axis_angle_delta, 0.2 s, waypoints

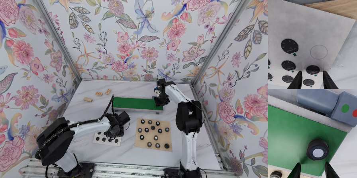R 441 -205 58, 4 4 -100, 33 -94 -2, 41. L 211 99 29, 9 1 -100, 18 -98 1, 37. Camera -44 -36 809, 65 4 -76, 6 -100 -1

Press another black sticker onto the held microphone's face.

right position: -2.1 -0.9 3.9; rotation: 0.11 -0.88 -0.47 4.6; gripper: 4.0
left position: 0.0 0.0 -0.2; rotation: -0.96 0.29 -0.06 0.2; gripper: 3.7
